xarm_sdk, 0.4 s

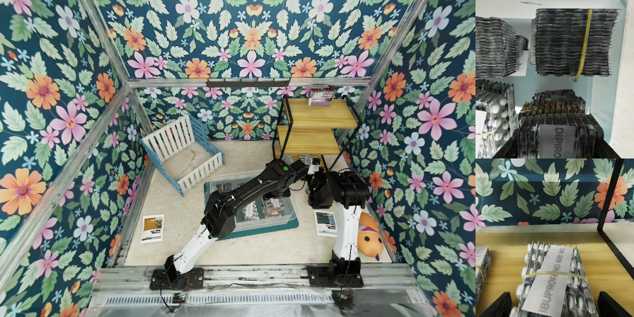R 519 -317 43, 99 -8 -14, -8 -100 0, 76. L 291 -81 136, 25 2 -97, 15 -99 2, 63. Camera -120 73 885, 63 -1 -77, -1 -100 0
right.set_servo_cartesian([518.9, -317.4, 43.3, 179.0, -81.7, -3.8])
right.set_gripper_position(705)
left.set_servo_cartesian([290.8, -81.0, 135.9, 178.9, -14.4, 9.1])
left.set_gripper_position(583)

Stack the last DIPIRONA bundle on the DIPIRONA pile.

right.set_servo_cartesian([521.3, -316.6, 35.9, 178.7, -80.9, -3.0])
right.set_gripper_position(699)
left.set_servo_cartesian([290.0, -80.5, 130.2, 179.7, -13.9, 8.9])
left.set_gripper_position(727)
